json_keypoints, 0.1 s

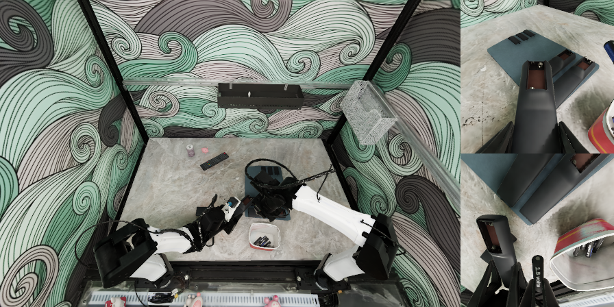R 210 -63 149, 14 21 -97, -70 -67 -24, 9. L 232 28 93, 63 -63 -45, -70 -71 0, 44. Camera -119 64 901, 64 -1 -77, 1 -100 2
{"right": {"points": [193.9, -88.7, 265.2, 220.3, -53.7, 152.5, 200.1, -73.0, 145.5]}, "left": {"points": [156.3, 103.4, 147.6, 209.9, 5.4, 93.4, 255.0, 50.9, 93.5]}}

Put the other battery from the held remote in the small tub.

{"right": {"points": [162.2, -91.7, 257.6, 179.5, -75.8, 139.3, 161.3, -91.7, 137.0]}, "left": {"points": [177.8, 94.5, 151.5, 238.8, 7.7, 94.6, 254.0, 20.7, 94.6]}}
